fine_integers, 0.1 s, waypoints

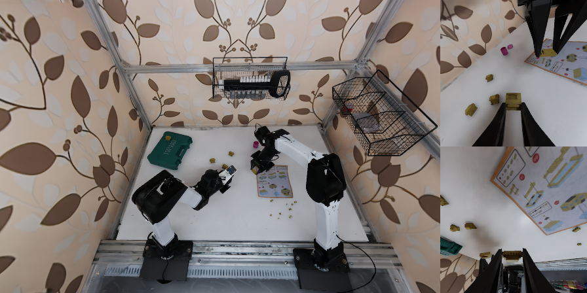R 356 -63 95, -8 31 -95, -71 -69 -16, 32. L 335 63 81, 73 -54 -42, -67 -66 -32, 24. Camera -135 51 881, 63 7 -78, 7 -100 -4
35555,-6255,9484,-26540,10839,2849,3183,33480,6312,8092,22242,-12107,16023,2429

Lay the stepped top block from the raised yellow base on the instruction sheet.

35450,-12275,3484,-28230,11926,4521,0,33434,6345,8029,22139,-12151,15925,0
